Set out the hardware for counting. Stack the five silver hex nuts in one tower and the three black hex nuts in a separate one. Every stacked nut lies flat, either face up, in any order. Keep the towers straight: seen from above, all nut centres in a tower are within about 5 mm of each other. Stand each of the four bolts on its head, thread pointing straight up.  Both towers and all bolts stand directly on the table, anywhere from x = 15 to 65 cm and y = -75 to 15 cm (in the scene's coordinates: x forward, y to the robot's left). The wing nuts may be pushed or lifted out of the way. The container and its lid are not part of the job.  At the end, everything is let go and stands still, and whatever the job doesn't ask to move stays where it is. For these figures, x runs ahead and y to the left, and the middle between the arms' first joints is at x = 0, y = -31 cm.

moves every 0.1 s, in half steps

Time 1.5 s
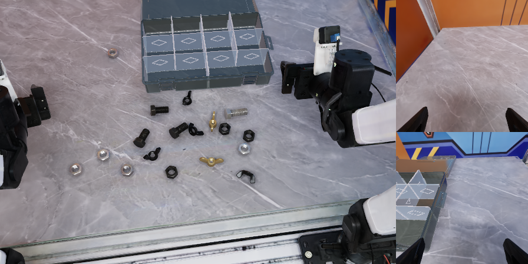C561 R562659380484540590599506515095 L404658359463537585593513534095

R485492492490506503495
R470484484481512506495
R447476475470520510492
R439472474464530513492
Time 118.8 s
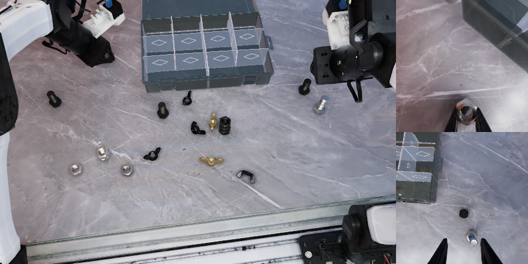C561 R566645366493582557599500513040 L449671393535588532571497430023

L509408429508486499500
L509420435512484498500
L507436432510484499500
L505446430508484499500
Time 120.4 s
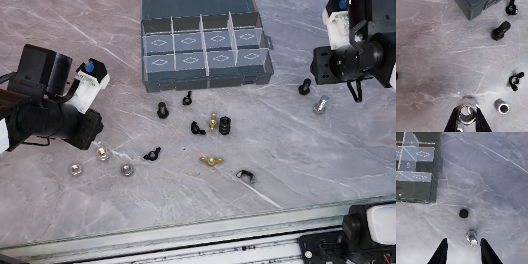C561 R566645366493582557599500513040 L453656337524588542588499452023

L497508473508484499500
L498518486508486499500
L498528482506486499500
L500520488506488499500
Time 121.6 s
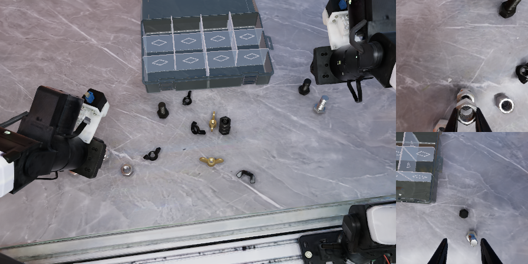C561 R566645366493582557599500513040 L453666329520587545592499461023

L503500510506498499500
L503496510
L501496508
L499498506
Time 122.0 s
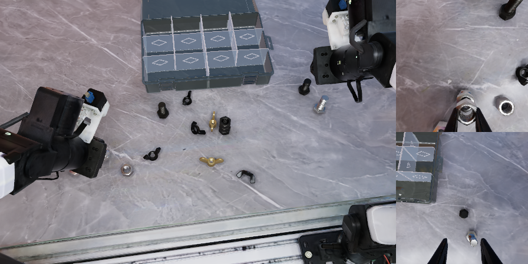C561 R566645366493582557599500513040 L453666330520587546592499461023

L499498506
L499498506
L501498504
hold
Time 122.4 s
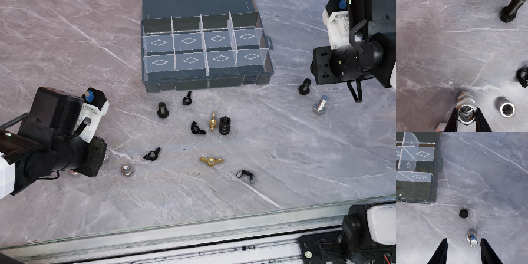C561 R566645366493582557599500513040 L453666330520586547592500462023

hold
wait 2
L500506500
L500512500
L500512500
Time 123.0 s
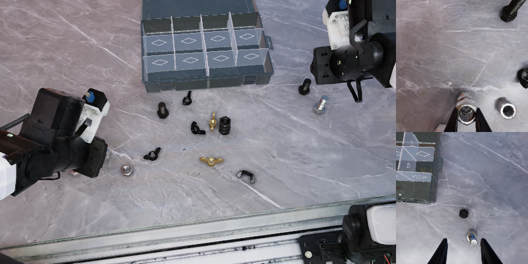C561 R566645366493582557599500513040 L453667330520586547592500462023

L500508500
hold
L501498504
hold
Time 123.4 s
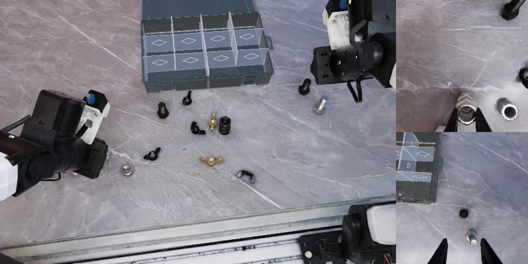C561 R566645366493582557599500513040 L453668330520586547592500462023

hold
hold
L500498502500500500517
L500498500500500500517
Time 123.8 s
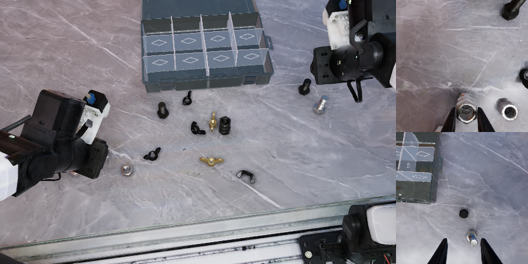C561 R566645366493582557599500513040 L453668330520586547592500462028

L500498500500500500511
hold
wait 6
L500470500
L498444498500498500500
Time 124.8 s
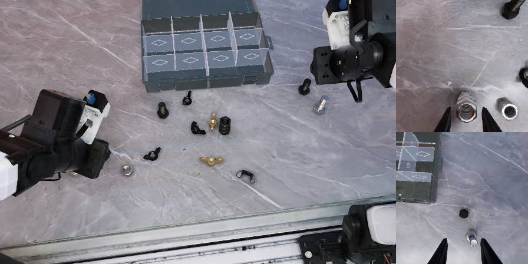C561 R566645366493582557599500513040 L453667330519586547592500462039

L481428489492484501500
L463428477484470502500
L439462456473460505500
L425494440467458508500
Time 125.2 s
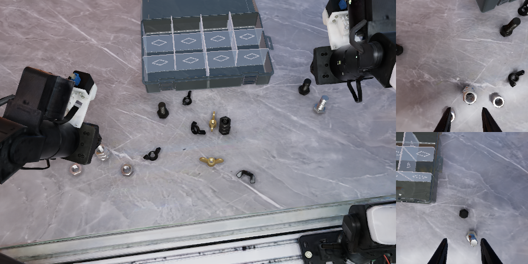C561 R566645366493582557599500513040 L449655330515587546596498473039

L437512445471466508500
L455526456475470507500
L472530470479474503500
L475536478481474504500
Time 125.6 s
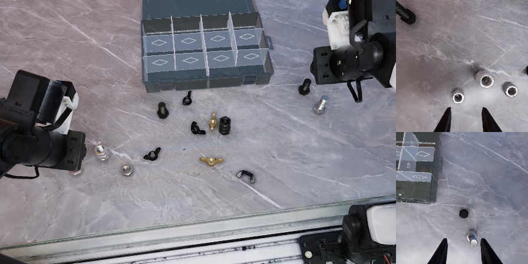C561 R566645366493582557599500513040 L444658325507592539599498486039

L477540479481476504500
L480534481485482504500
L482532482487486504500
L484530484490486503500
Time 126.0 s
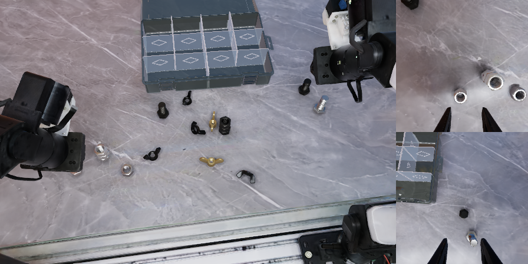C561 R566645366493582557599500513040 L442661324504594534600498495039

L486532484488486502500
L488532486490486503500
L489530490490486503500
L489530490492488503500
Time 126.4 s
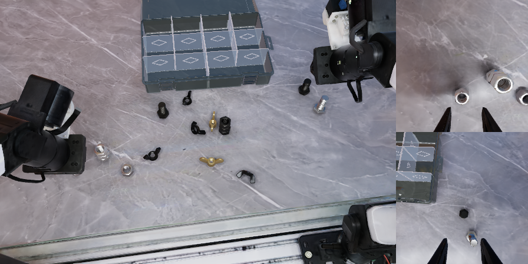C561 R566645366493582557599500513040 L441665323502595531600498501039

L491524491494490503500
L491518491494494503500
L491512491496496503500
L491512489496498503500
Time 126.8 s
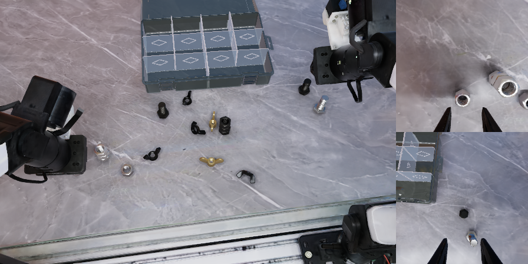C561 R566645366493582557599500513040 L441666323501595530600498503039

L493510491496498503500
L493510489496498503500
L493510489
L495510491
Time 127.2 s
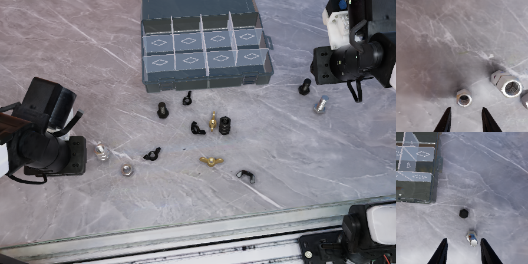C561 R566645366493582557599500513040 L441667323500596529600499504039

L497506494
L499502496
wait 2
L498512498
L498522498
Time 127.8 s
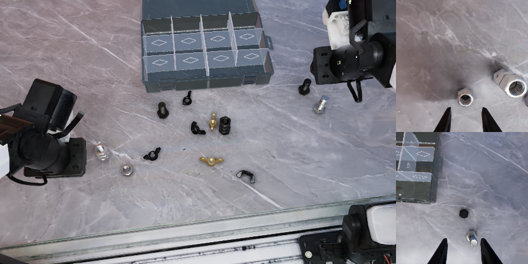C561 R566645366493582557599500513040 L440668322499596528600500504039

L500528500
L501518506
L502510512
L504508515506502499500
